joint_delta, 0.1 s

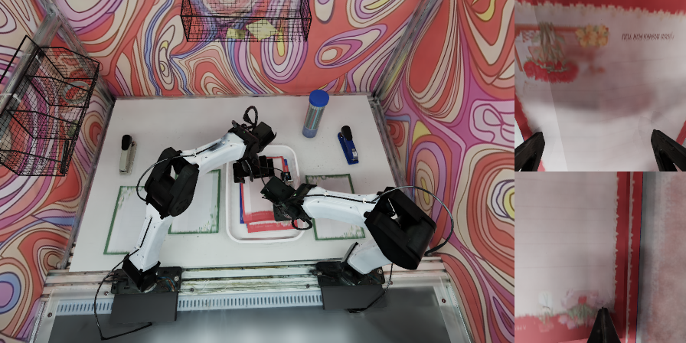R joints 49 86 41 -33 14 44, 204 -130 30, 32 -1 -95, 7 -100 4, 0. L joints -44 130 103 -55 7 -47, 325 -32 36, 1 -19 -98, 6 -98 19, 91. Camera -128 -10 900, 49 -3 -87, -3 -100 1

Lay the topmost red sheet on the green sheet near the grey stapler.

R500507481515495498500 L499503479520502508501
